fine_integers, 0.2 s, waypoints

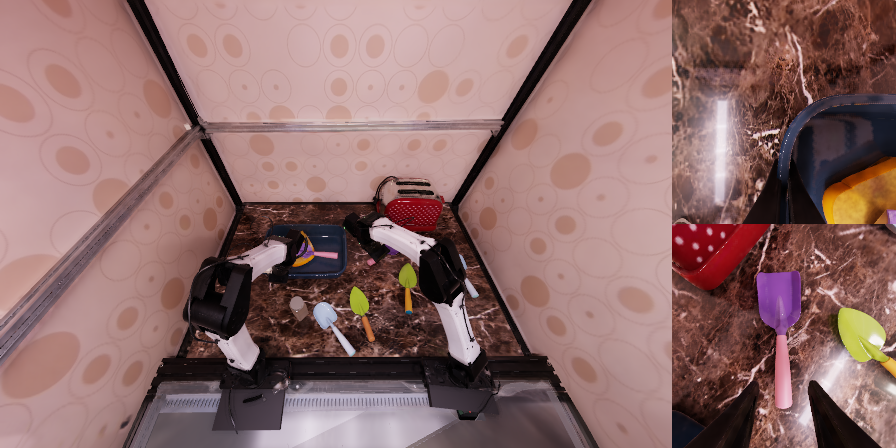R 397 -111 80, 24 -40 -88, -84 -54 1, 50. L 308 297 56, 11 43 -89, 99 0 12, 4. Camera -54 64 798, 64 -1 -77, -1 -100 0
39700,-11054,8034,24866,-13547,6134,4979,30822,29704,5573,-19835,-20504,-5857,369

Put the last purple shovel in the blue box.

40578,-12162,5082,25120,-13296,6112,5024,30824,29709,5588,-19833,-20505,-5850,0
